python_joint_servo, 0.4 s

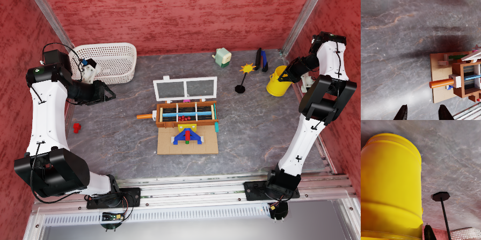R joints -24 132 127 -80 -26 109, 451 -426 123, 24 36 -90, -75 65 7, 5. L joints 13 83 87 -76 31 10, 308 285 243, 37 -44 -82, -12 -90 42, 33. Camera -133 34 831, 49 0 -87, -5 -100 -2
right.servo_j([-0.426, 2.308, 2.210, -1.403, -0.458, 1.898])
right.gripper.move(0.005)
left.servo_j([0.234, 1.448, 1.517, -1.328, 0.540, 0.180])
left.gripper.move(0.033)

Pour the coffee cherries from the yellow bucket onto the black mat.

right.servo_j([-0.421, 2.292, 2.160, -1.360, -0.437, 1.894])
right.gripper.move(0.000)
